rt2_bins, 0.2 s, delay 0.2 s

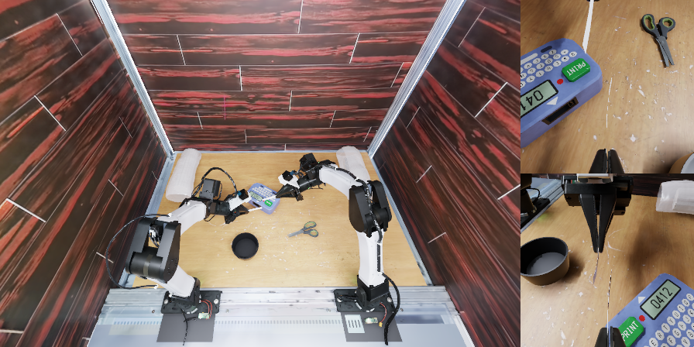R 359 -18 138, -23 89 -39, 97 25 -2, 0. L 307 120 99, 20 -78 -59, -97 -26 2, 0. Camera -127 58 876, 63 0 -77, -1 -100 -1

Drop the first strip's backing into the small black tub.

0 129 124 125 124 138 117 255 117 130 128 133 130 130 255
